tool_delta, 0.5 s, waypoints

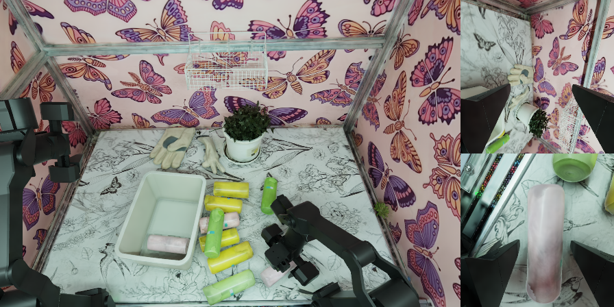R 147 850 256, -16 96 -23, -55 10 83, 68. L -399 508 472, 0 62 78, 2 -78 62, 86. Camera 883, -1 77 63, 100 1 0

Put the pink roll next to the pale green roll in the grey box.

R501500508500501500494 L500499500500500500500
